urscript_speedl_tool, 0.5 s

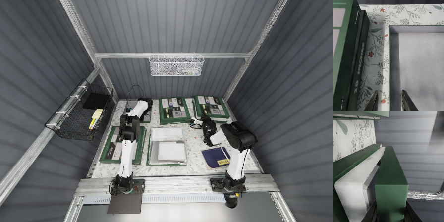R 304 703 521, 7 10 99, 2 -99 10, 30. L -267 730 504, -64 77 -1, -1 0 100, 29. Camera 798, 0 78 63, 100 1 0

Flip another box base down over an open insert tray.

speedl(in_tool([0.004, -0.002, -0.012, -0.03, 0.00, 0.00]), a=5) # right
rq_move(127) # right
speedl(in_tool([0.000, 0.000, 0.000, 0.00, 0.00, 0.00]), a=5) # left
rq_move(172) # left
